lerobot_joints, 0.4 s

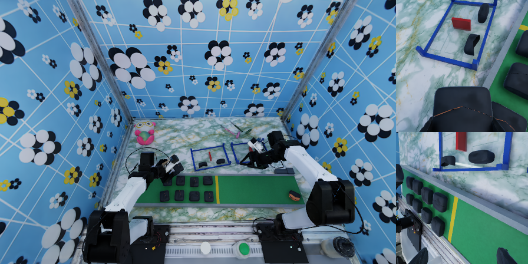R joints 3 85 63 -58 -44 -1, 276 -177 157, 9 70 -71, 15 -71 -68, 66. L joints -2 68 32 -15 38 46, 279 187 111, 45 -64 -63, -86 -50 -12, 52. Camera -112 64 893, 63 0 -77, -1 -100 -1
{"right_j1.pos": 2.9, "right_j2.pos": 85.0, "right_j3.pos": 62.6, "right_j4.pos": -58.5, "right_j5.pos": -43.9, "right_j6.pos": -1.4, "right_grip.pos": 72, "left_j1.pos": -2.1, "left_j2.pos": 67.9, "left_j3.pos": 32.2, "left_j4.pos": -15.1, "left_j5.pos": 38.1, "left_j6.pos": 46.4, "left_grip.pos": 57}

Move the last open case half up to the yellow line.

{"right_j1.pos": -4.0, "right_j2.pos": 76.5, "right_j3.pos": 56.1, "right_j4.pos": -61.2, "right_j5.pos": -32.7, "right_j6.pos": -3.5, "right_grip.pos": 72, "left_j1.pos": 13.9, "left_j2.pos": 72.4, "left_j3.pos": 39.2, "left_j4.pos": -39.9, "left_j5.pos": 45.8, "left_j6.pos": 72.3, "left_grip.pos": 41}
